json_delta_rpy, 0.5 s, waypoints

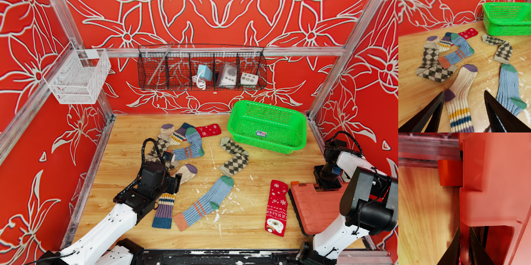R 283 -446 41, 3 -14 -99, -100 -6 -3, 12. L 288 180 137, 76 -27 -59, -34 -94 0, 70. Camera -133 65 875, 65 1 -76, 0 -100 -1

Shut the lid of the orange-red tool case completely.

{"right": {"position": {"x": -8.3, "y": 2.8, "z": 0.8}, "rotation": {"roll": 0.4, "pitch": 1.9, "yaw": 0.7}, "grip": 0.00}, "left": {"rotation": {"roll": 0.0, "pitch": 0.1, "yaw": 0.0}, "grip": 0.77}}
